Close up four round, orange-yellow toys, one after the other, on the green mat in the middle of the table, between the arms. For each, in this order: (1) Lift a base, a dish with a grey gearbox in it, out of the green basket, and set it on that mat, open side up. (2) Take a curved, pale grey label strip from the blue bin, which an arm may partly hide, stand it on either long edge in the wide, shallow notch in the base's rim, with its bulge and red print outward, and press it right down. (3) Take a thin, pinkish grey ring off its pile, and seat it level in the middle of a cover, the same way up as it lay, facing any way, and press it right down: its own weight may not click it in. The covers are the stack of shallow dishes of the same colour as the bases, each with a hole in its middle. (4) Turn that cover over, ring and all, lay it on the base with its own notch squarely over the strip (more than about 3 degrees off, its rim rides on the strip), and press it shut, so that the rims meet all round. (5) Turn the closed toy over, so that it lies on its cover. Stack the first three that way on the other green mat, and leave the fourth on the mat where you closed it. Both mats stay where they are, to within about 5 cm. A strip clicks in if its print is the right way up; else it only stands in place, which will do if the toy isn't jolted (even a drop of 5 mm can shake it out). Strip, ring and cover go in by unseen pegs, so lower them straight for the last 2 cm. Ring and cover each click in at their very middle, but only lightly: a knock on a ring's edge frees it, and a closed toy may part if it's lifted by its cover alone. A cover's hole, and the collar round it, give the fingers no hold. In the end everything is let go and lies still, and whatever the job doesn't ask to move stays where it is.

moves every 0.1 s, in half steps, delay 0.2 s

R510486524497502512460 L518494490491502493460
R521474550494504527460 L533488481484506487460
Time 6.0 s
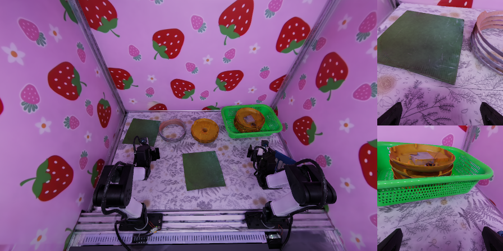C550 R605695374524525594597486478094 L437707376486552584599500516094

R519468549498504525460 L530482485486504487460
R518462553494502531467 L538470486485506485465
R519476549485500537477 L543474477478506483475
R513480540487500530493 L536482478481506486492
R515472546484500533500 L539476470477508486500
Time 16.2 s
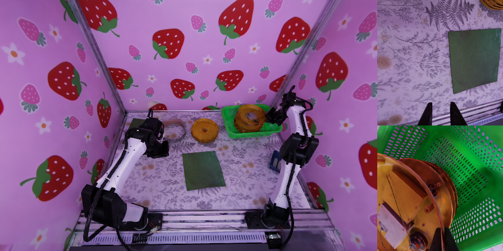C550 R623683415486589543570539441005 L471674347528594519596471501021

R498496501
R498496501
R498496501
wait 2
R478482485498506505496
R456468469495512509496
R441454458494516511496
R427432451497516512496
R425418447499518509496
R429424441498520510496
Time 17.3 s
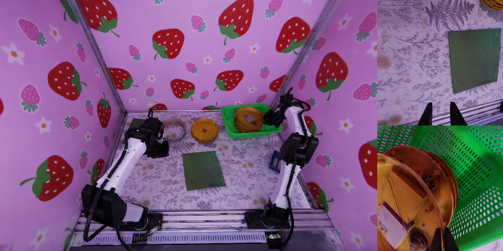C550 R618684412484591539567539436005 L471674347528594519596471501021

R432442438494520507496
R433456435491518504496
R434466433490516502496
R434472433492514497496
R437474429495510493496
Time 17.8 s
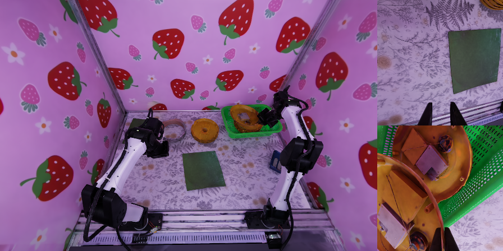C550 R603674403481590538560541432005 L471674347528594519596471501021

R438474433499508492496
R461474456501508493496
R466478460505506491496
R462488458506504489496
R452494440503502488496
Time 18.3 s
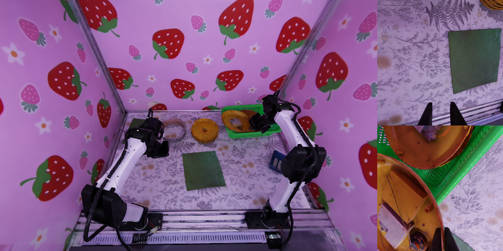C550 R588673391482592534560538430005 L471674347528594519596471501021

R459486456506502489496
R463486459509500490496
R467494458510500489496
R461506445508498488496
R468500457509500490496
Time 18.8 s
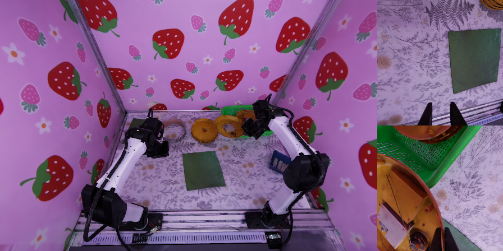C550 R578674381484593532565535432005 L471674347528594519596471501021

R469500463510500493496
R471506462512500493496
R466516451512498493496
R470508461510500493496
R471510467511502495496
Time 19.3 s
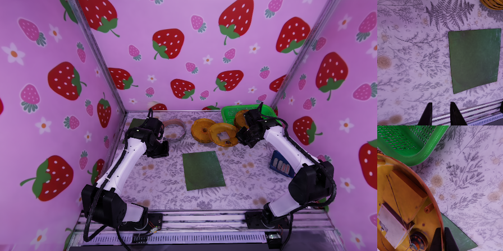C550 R570678371485594532569533436005 L471674347528594519596471501021

R471514469512502497496
R464526457511500495496
R473516468509502496496
R474514474512504497496
R470518476514506498496
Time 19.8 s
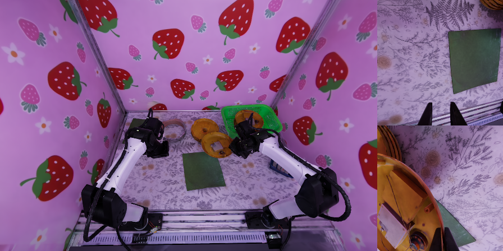C550 R559686358484594531575532442005 L471674347528594519596471501021

R464528463513504499496
R473518472511504500496
R473518479513508499496
R469520479515510500496
R459528465516508497496
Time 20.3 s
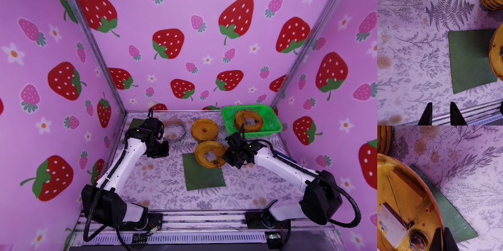C550 R551693349482594530577532445005 L471674347528594519596471501021

R473518477514508498496
R478518483515510500496
R479518487518512501496
R479524483517512499496
R487510490515510500496
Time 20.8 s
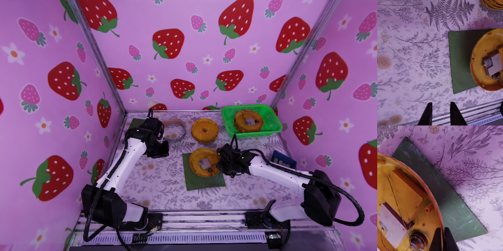C550 R543701341482593532579533448005 L471674347528594519596471501021

R496510506516512502496
R501514513515512500496
R505516511514512498496
R502516510512510497496
R504516514512510497496
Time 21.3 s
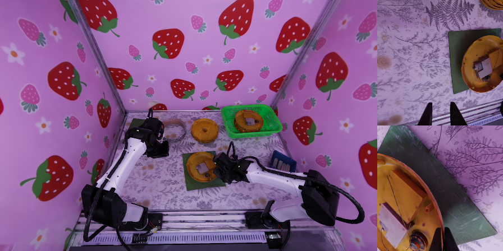C550 R540706336481592535578536449005 L471674347528594519596471501021

R507518512509508496496
R509518511509508496496
R509512511509508496496
R507508510509508496496
R508508508508506494496
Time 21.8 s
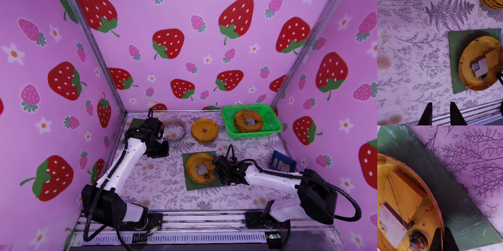C550 R539709336480591536577538448005 L471674347528594519596471501021

R509510505508506494496
R511510504508506494496
R512510502508506492496
R512510502506506493496
R512508502506506493496
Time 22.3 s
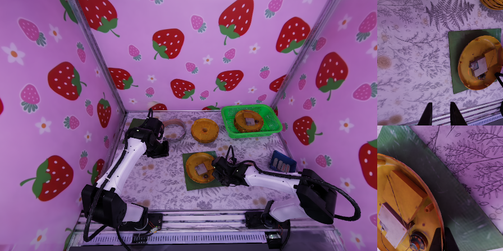C550 R539710336479590538576540449005 L471674347528594519596471501021

R512508502504506494496
R513508501504506494518
R514508503503504492518
R514508503503504492514
R515508500502504490500
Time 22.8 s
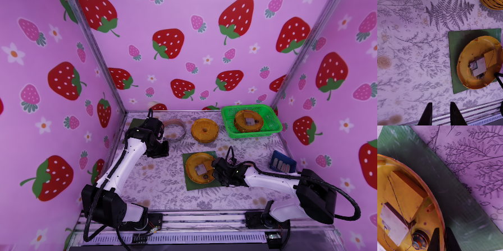C550 R538710336479589540576541449014 L471674347528594519596471501021

R515508500501504493500
R513506499499504494500
R511504500
R508502499
R506502498
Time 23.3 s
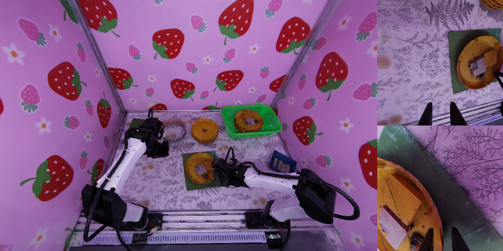C550 R539711336481589541576540448021 L471674347528594519596471501021

hold
hold
hold
hold
hold
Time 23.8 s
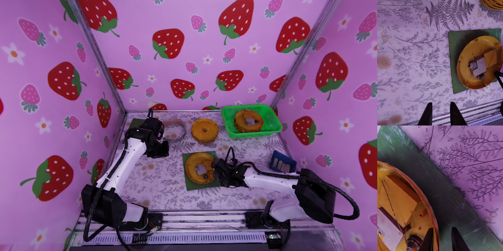C550 R540711336483590541576539448021 L471674347528594519596471501021

hold
R499484494
R503468488
R519454488499500498519
R529444492501498497519
R551448506499498492510
R570456516496498486500
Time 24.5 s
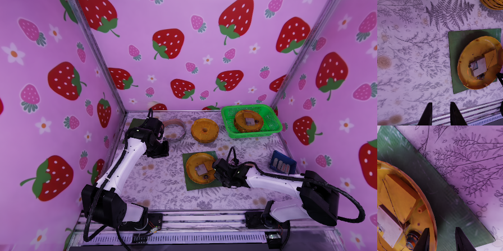C550 R542709334484590540576537447035 L471674347528594519596471501021

R576466520494498485500
R574470514489494485500
R573472512487492486500
R575472511486490487500
R547478504490488491500
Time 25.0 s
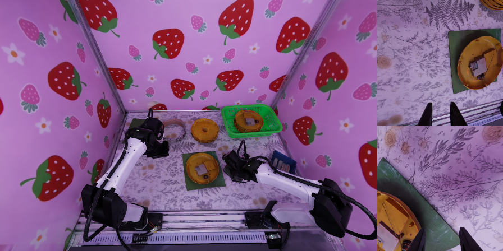C550 R557703338494592538576529442039 L471674347528594519596471501021

R547480504488488492500
R553480506485490491500
R572476515483494492500
R548482510487492495500
R546488506484490494500
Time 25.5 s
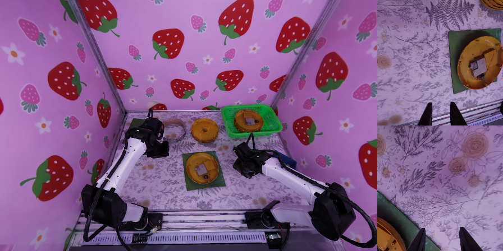C550 R571700341503595530577517438039 L471674347528594519596471501021

R551490506482488493500
R570488516480492493500
R549488512485492496500
R546490511486488497500
R551490513486484497500
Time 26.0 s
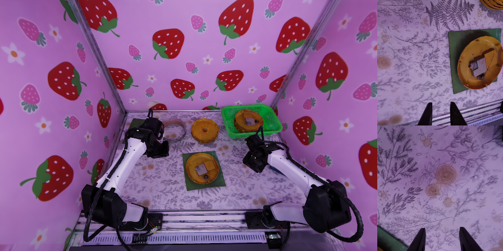C550 R586698345510597520575506435039 L471674347528594519596471501021

R570488520483488496500
R548488516488488498500
R546490515487484501500
R552490515488482503500
R570490522486484504500
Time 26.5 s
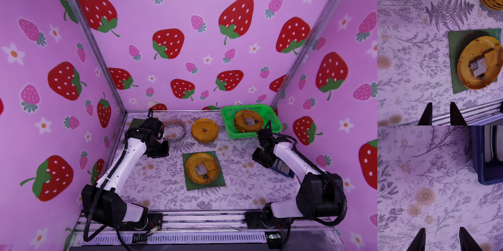C550 R599697348514598512576497435039 L471674347528594519596471501021

R548490516491486504500
R544492516491482508500
R550490515490482513500
R561492520491484515500
R548492514493486514500
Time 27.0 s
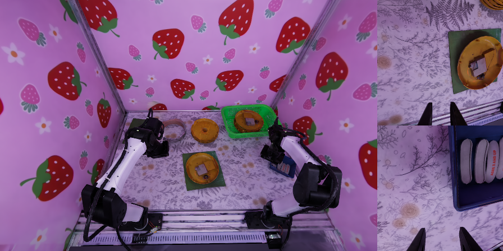C550 R610697351514599505578492438039 L471674347528594519596471501021

R531494511496484515500
R523494508496484515500
R524494509497486514500
R523496508499490513500
R514496507499490513500
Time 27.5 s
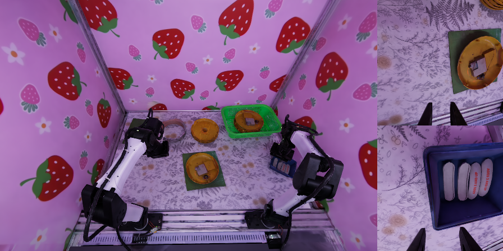C550 R623696354508600500581493442039 L471674347528594519596471501021

R509496507501490513500
R508496508501492513500
R506494508500492511500
R507494510500494511500
R507494510502494510500
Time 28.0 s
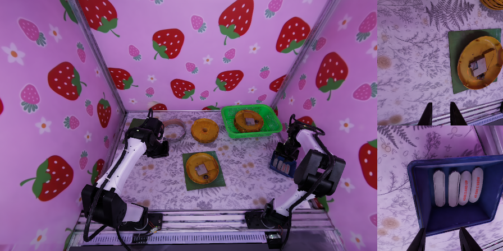C550 R629696354505600499583495444039 L471674347528594519596471501021

R501496506502494510500
R495496504502496510500
R492496506501496508500
R490496507501496508500
R492496506503496507500
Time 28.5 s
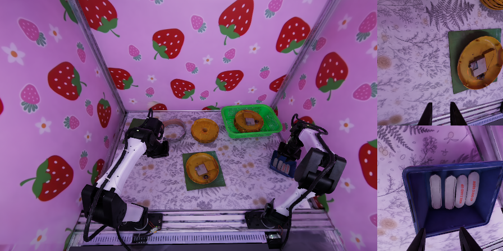C550 R631696354504600498583496445039 L471674347528594519596471501021

R492496506503496507500
R492496506502498506500
R495496504
R497498503
hold
